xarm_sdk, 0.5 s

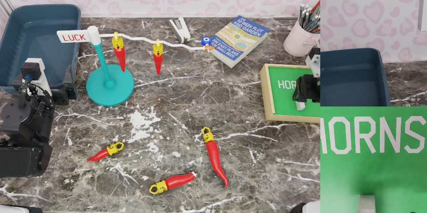R 358 -412 81, 20 -1 -98, -6 -100 0, 52. L 385 294 169, 100 3 0, 3 -100 -8, 89. Camera -2 3 716, 46 1 -89, 1 -100 0
right.set_servo_cartesian([358.4, -412.4, 80.9, 179.9, -11.6, -3.3])
right.set_gripper_position(493)
left.set_servo_cartesian([385.2, 294.0, 168.5, -88.8, -85.6, -89.6])
left.set_gripper_position(850)

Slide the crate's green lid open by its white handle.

right.set_servo_cartesian([355.1, -408.2, 64.0, 180.3, -10.1, -3.4])
